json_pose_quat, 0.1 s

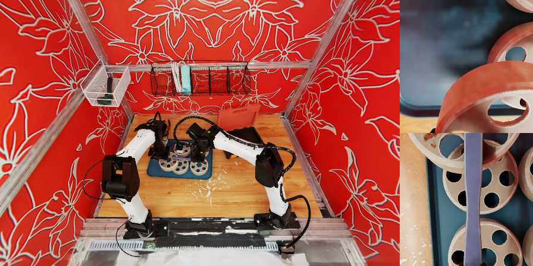R 292 74 124, 6 39 -92, 98 -17 -1, 12. L 313 239 103, 0 -1 -100, -15 -99 1, 41. Camera -143 45 865, 64 -2 -77, -5 -100 -2
{"right": {"position": [0.292, 0.074, 0.124], "rotation": [0.133, -0.750, -0.629, -0.155], "gripper": 0.012}, "left": {"position": [0.313, 0.239, 0.103], "rotation": [0.003, 0.997, -0.074, 0.002], "gripper": 0.041}}

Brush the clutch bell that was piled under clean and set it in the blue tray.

{"right": {"position": [0.294, 0.074, 0.124], "rotation": [0.131, -0.749, -0.631, -0.158], "gripper": 0.000}, "left": {"position": [0.312, 0.240, 0.100], "rotation": [0.000, 0.997, -0.074, -0.004], "gripper": 0.020}}
